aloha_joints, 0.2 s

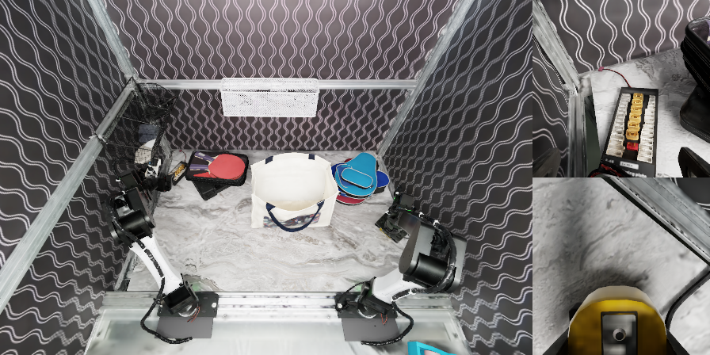R joints -26 90 44 -24 10 24, 273 -471 20, 23 -31 -92, -79 -61 1, 58. L joints 33 124 73 22 40 27, 518 513 91, 91 -17 -37, -23 -96 -14, 93. Camera -123 38 883, 62 0 -79, 0 -100 0
[0.568, 2.160, 1.279, 0.383, 0.691, 0.480, 0.99, -0.453, 1.564, 0.771, -0.411, 0.177, 0.428, 0.61]

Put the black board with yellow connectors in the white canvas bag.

[0.548, 2.261, 1.430, 0.256, 0.682, 0.521, 0.99, -0.445, 1.566, 0.781, -0.411, 0.186, 0.432, 0.17]
